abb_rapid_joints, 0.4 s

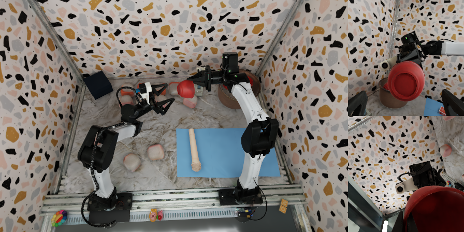R joints 8 118 112 -29 -80 80, 450 -76 332, 0 100 -10, -43 -9 -90, 6. L joints -22 111 57 83 43 -32, 402 21 306, 34 -87 36, -94 -28 19, 94. Camera -89 21 978, 49 -3 -87, -4 -100 1
T_ROB_R: MoveAbsJ [7.7,118.2,111.7,-29.2,-80.1,80.2], vmax, fine, tool0;
T_ROB_R: g_MoveTo 6.2;
T_ROB_L: MoveAbsJ [-22.0,111.1,57.2,83.2,43.2,-32.5], vmax, fine, tool0;
T_ROB_L: g_MoveTo 93.6;

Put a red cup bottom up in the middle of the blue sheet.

T_ROB_R: MoveAbsJ [7.6,118.4,111.9,-30.0,-79.9,79.7], vmax, fine, tool0;
T_ROB_R: g_MoveTo 0.5;
T_ROB_L: MoveAbsJ [-24.0,114.9,61.0,84.0,42.4,-33.1], vmax, fine, tool0;
T_ROB_L: g_MoveTo 93.9;
